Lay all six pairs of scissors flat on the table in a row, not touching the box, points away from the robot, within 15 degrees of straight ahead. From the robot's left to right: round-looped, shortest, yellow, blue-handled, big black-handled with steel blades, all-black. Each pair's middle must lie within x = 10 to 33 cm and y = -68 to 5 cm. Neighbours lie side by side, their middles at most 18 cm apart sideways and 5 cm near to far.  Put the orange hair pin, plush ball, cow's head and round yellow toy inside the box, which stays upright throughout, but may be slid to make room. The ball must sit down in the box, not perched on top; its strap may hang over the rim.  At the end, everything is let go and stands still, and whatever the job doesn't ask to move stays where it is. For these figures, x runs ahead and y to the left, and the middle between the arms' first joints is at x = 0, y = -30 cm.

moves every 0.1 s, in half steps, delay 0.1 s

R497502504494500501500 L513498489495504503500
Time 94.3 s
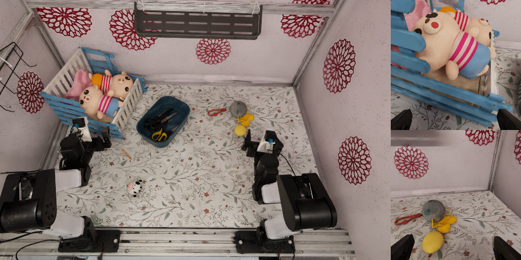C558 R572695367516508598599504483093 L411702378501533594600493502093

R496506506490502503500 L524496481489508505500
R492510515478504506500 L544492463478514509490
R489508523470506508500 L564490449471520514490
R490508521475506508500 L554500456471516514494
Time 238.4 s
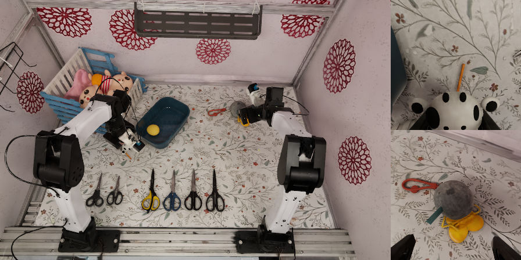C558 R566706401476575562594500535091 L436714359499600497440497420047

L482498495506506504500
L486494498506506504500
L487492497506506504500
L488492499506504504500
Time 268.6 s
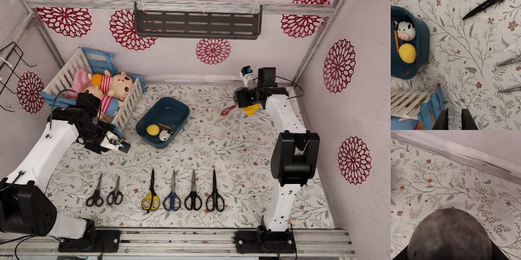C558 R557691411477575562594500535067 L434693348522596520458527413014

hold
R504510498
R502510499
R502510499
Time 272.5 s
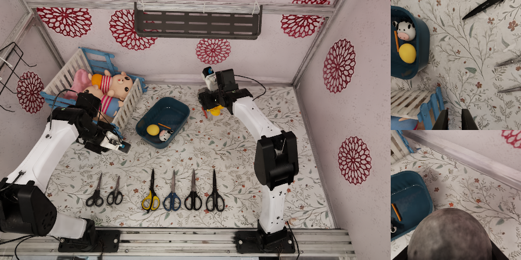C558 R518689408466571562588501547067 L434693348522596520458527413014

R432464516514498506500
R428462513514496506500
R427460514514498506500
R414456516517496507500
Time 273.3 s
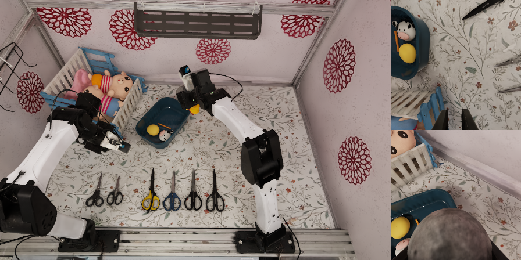C558 R495687409460566564585501553066 L434693348522596520458527413014

R432466507512498505500
R430480503509496505500
R430490508509496505500
R433496509508498503500
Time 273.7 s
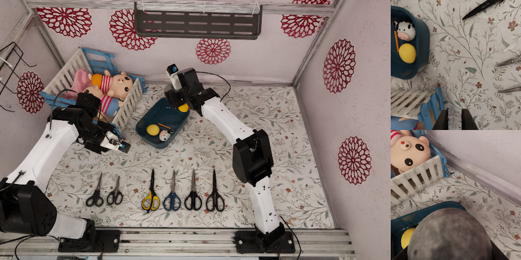C558 R484685409456563564583500556066 L434693348522596520458527413014

R445524507500500500500
R461546506494500496500
R481536507494502496500
R493548508492504493500
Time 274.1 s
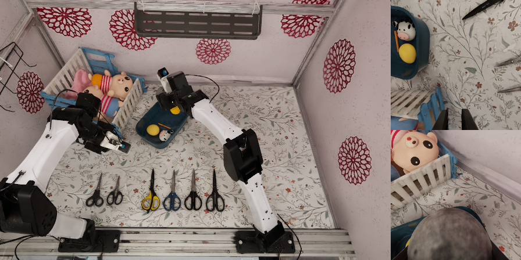C558 R476694409456566561581500558066 L434693348522596520458527413014

R496554506492504493500
R493534508496504496500
R493548508495502494500
R491552509493502495500
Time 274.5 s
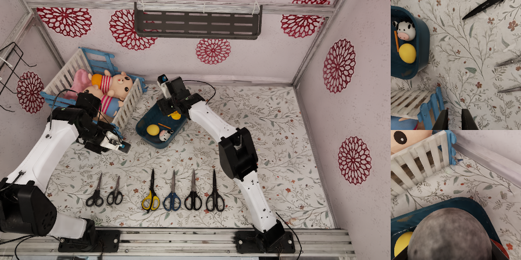C558 R477704409460571558582500557066 L434693348522596520458527413014

R490538507496502496500
R492540506496502496500
R491534504496502497500
R491524504
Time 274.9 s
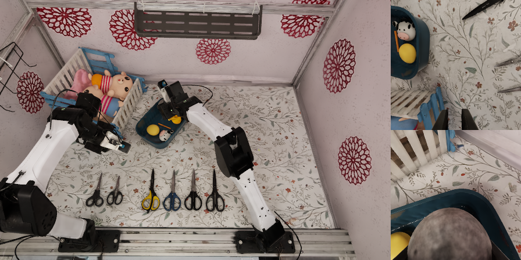C558 R477712410462574555582500557066 L434693348522596520458527413014

R491526504
R490520503
R489518505
R489514505
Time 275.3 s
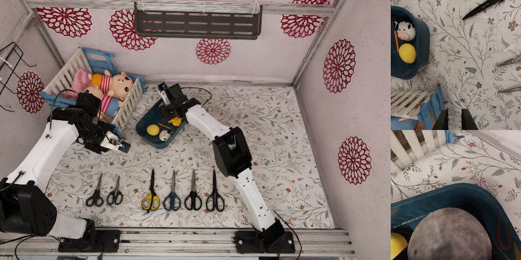C558 R477717410463576554582500557066 L434693348522596520458527413014

R491518504
R490520503
R492522502
R492526502
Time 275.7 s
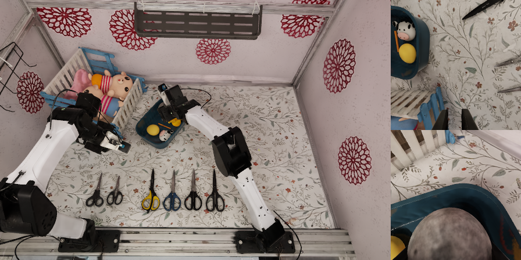C558 R476718411462575555582500557066 L434693348522596520458527413014

R494530501
R496528500
R496522497
R496514500
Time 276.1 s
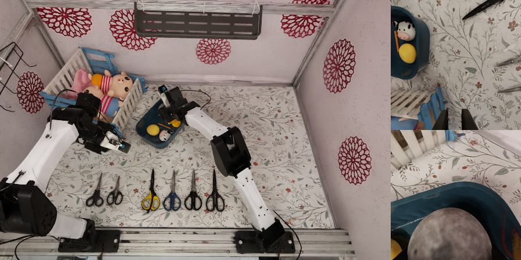C558 R476721410462575554582500557066 L434693348522596520458527413014

R494506501
R494506501
R494506501
R494506501
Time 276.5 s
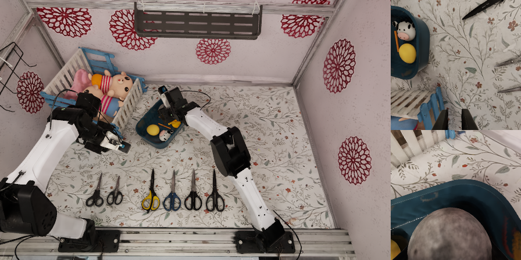C558 R476721411462575555582500557066 L434693348522596520458527413014

R496504500
R497504499
hold
hold
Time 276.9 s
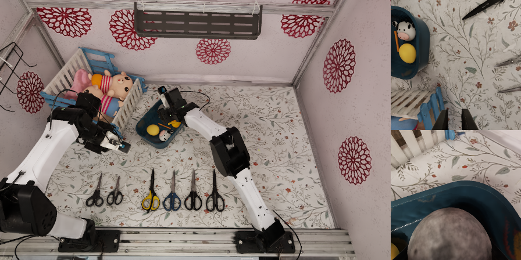C558 R476721411462574555583500556066 L434693348522596520458527413014

hold
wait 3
R499502498499498498521
R499502498499498498521
R499500498499498498513
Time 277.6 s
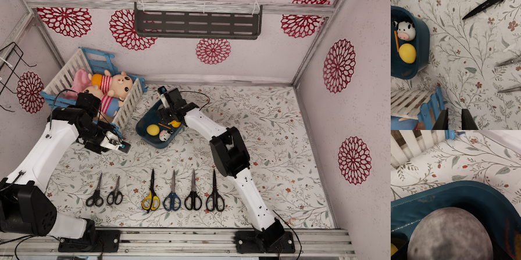C558 R475722411463575555583500556086 L434693348522596520458527413014

R502494499
R501490502
R501488502
R506468495
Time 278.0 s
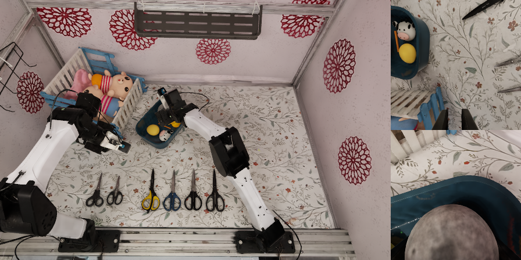C558 R475723410463575554583500556086 L434693348522596520458527413014

R512450488
R523412473
R530374461
R544340454506500504500
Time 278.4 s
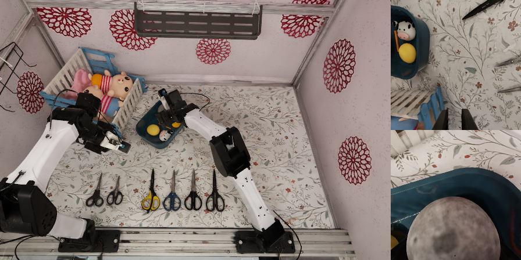C558 R478721406465578552582500557086 L434693348522596520458527413014

R534364470509500505500
R545380464506500504500
R562430463
R585462456
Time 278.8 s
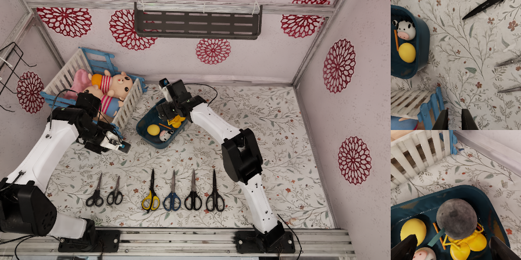C558 R481701401462574555582500557086 L434693348522596520458527413014

R598464463
R599456476
R594452478509498505500
R587450477512496505500
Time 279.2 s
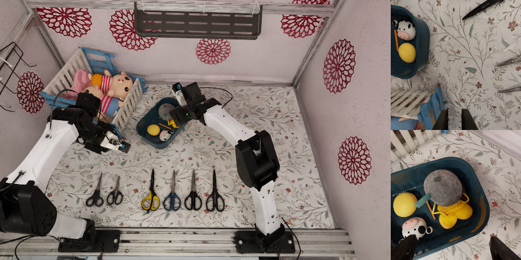C558 R497701395466578552583500555086 L434693348522596520458527413014

R584452476512496505500
R582454477512496505500
R582456477512496505500
R556462486512496505500
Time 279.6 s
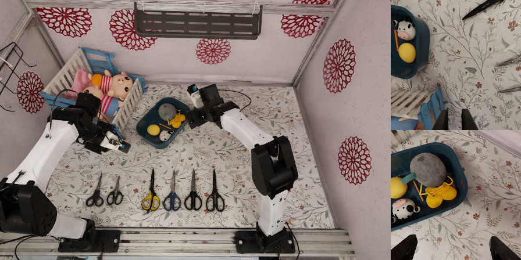C558 R511699390465578552584500555086 L434693348522596520458527413014

R550464484510494506500
R544466485510494506500
R548470479509494505500
R548468485509496505500
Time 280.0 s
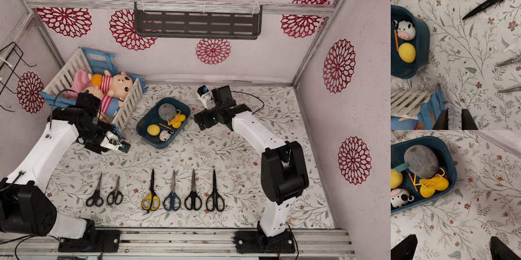C558 R519697388464578552583501555086 L434693348522596520458527413014

R539468488509496505500
R524472490509496505500
R521476488508496503500
R521478488508496503500
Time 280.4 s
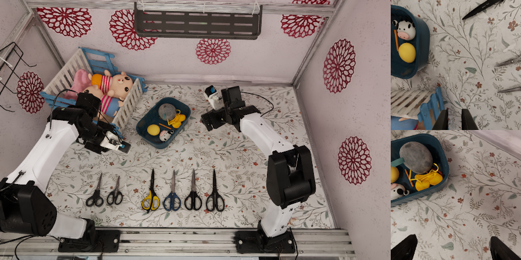C558 R524696387464577553583501556086 L434693348522596520458527413014

R523476489508498503500
R524474490508498503500
R522474491508498503500
R522476491506498504500
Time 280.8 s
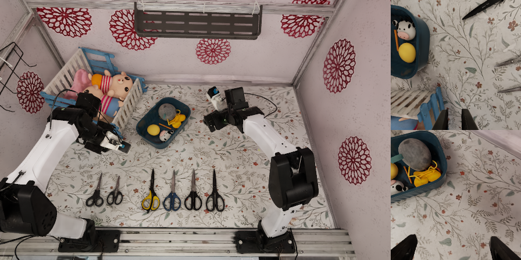C558 R526695386464577553583500556086 L434693348522596520458527413014

R518478491506498504500
R513480491506498504500
R508482489505498502500
R505482491505498502500
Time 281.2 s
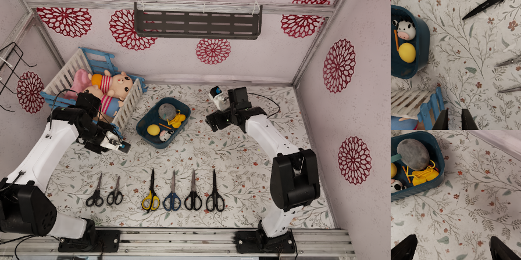C558 R528695386464576553583501556086 L434693348522596520458527413014

R505480493506498504500
R505480493506498504500
R504482496506498504500
R504486500
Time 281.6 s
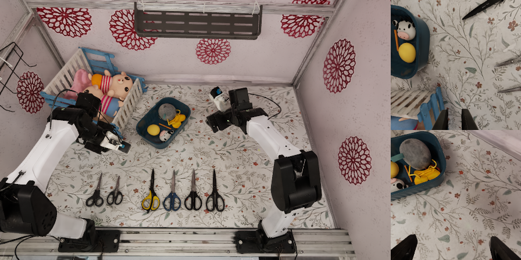C558 R528693385462575554582501557086 L434693348522596520458527413014

R501496502
hold
hold
hold
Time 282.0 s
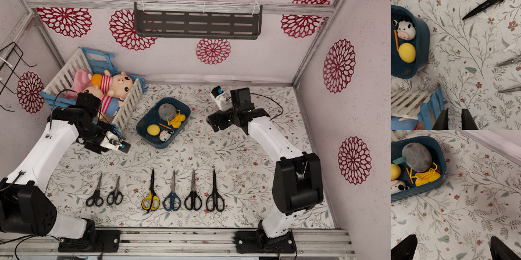C558 R529693385462574555582500557086 L434693348522596520458527413014

hold
hold
hold
hold
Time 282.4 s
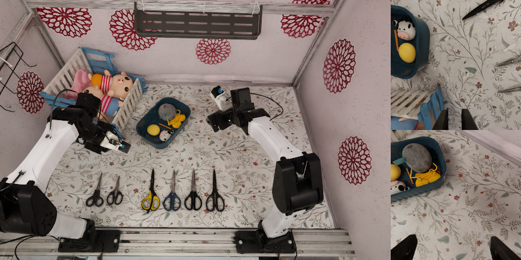C558 R528693385462574555582500557086 L434693348522596520458527413014

hold
hold
hold
hold
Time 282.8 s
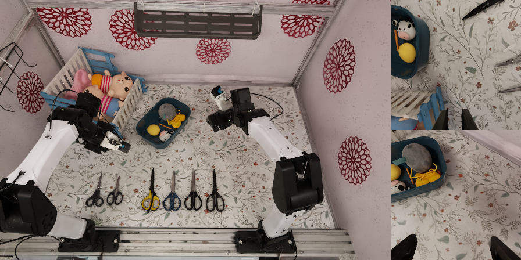C558 R528693385462574555582500557086 L434693348522596520458527413014

hold
hold
hold
hold
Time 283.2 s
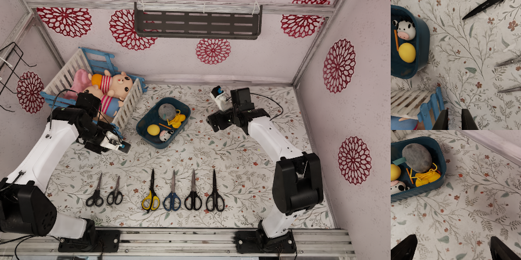C558 R528693385462574555582500557086 L434693348522596520458527413014

done
